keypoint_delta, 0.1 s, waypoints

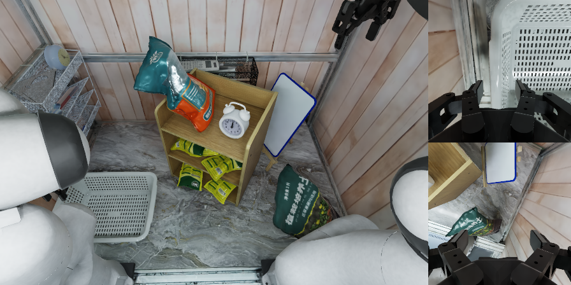R 329 266 518, 8 100 -1, 92 -7 40, 85. L -556 748 359, 1 99 -16, 100 0 2, 46. Camera 890, 0 78 63, 100 0 0

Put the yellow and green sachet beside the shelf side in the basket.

R456518478535507491517486519 L511438477525496526516509527
